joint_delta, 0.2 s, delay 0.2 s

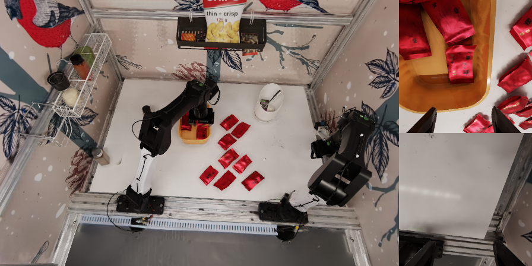R joints -32 86 74 -78 1 -44, 211 -443 158, -1 0 -100, 17 -98 -1, 61. L joints -33 126 118 -80 4 -32, 359 59 124, 0 -6 -100, -2 -100 6, 60. Camera -188 40 974, 51 3 -86, 6 -100 0

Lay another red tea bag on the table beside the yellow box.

R500500500500500500499 L521536568465510466501
